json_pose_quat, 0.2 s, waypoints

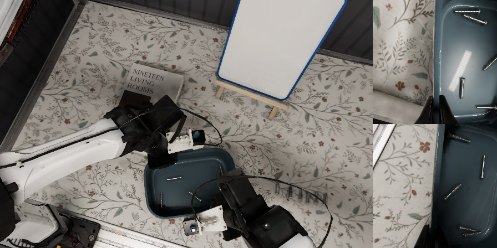R 156 -81 60, 1 35 -94, 87 46 18, 8. L 262 68 59, 2 -34 -94, -90 -41 13, 7. Camera 136 -5 750, 31 8 -95, 27 -96 0
{"right": {"position": [0.156, -0.081, 0.060], "rotation": [0.086, -0.494, -0.851, -0.157], "gripper": 0.008}, "left": {"position": [0.262, 0.068, 0.059], "rotation": [0.141, 0.832, -0.526, 0.102], "gripper": 0.007}}

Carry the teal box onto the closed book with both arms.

{"right": {"position": [0.155, -0.082, 0.060], "gripper": 0.000}, "left": {"position": [0.262, 0.069, 0.059], "rotation": [0.138, 0.833, -0.526, 0.101], "gripper": 0.000}}
